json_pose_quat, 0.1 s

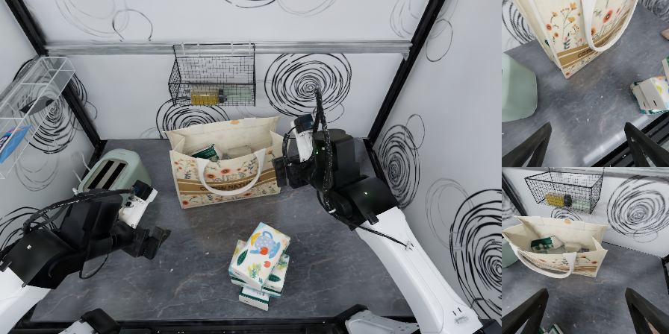R 331 -164 367, 82 30 -48, 35 -94 0, 94. L 206 177 269, 61 -35 -71, -50 -87 0, 93. Camera -127 -51 879, 64 -1 -77, -1 -100 1
{"right": {"position": [0.331, -0.164, 0.367], "rotation": [0.088, -0.846, -0.151, -0.503], "gripper": 0.094}, "left": {"position": [0.206, 0.177, 0.269], "rotation": [0.096, 0.894, -0.240, 0.366], "gripper": 0.093}}

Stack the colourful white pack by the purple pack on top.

{"done": true}
